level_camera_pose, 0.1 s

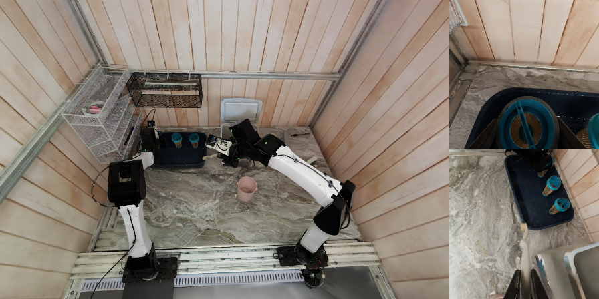R -1 595 440, -59 71 38, 26 -27 93, 9. L -345 766 682, -11 45 89, 99 -3 14, 56. Camera 865, 2 79 62, 100 -3 0
R500649360441571538526473593009 L414692420489545589599497514056

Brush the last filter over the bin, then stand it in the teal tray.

R498648360439569540528472592000 L414696421489547588599499513015
